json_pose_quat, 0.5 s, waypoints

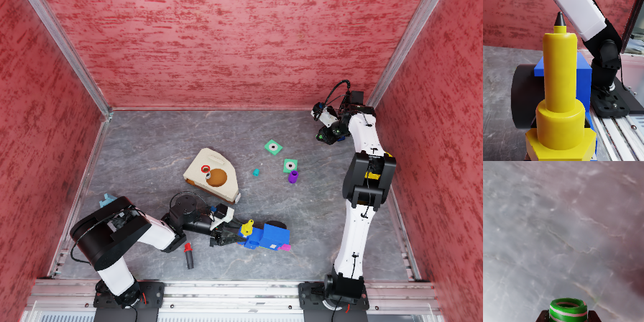R 547 -335 78, 36 31 -88, 65 -76 -1, 21. L 157 -36 124, -19 -98 -10, -97 17 16, 36. Camera -83 -38 924, 52 1 -85, 1 -100 -1
{"right": {"position": [0.547, -0.335, 0.078], "rotation": [0.089, -0.911, -0.333, -0.228], "gripper": 0.021}, "left": {"position": [0.157, -0.036, 0.124], "rotation": [0.549, 0.518, -0.532, 0.384], "gripper": 0.036}}

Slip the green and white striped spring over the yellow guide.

{"right": {"position": [0.421, -0.207, 0.210], "rotation": [0.048, -0.877, -0.441, -0.184], "gripper": 0.000}, "left": {"gripper": 0.000}}
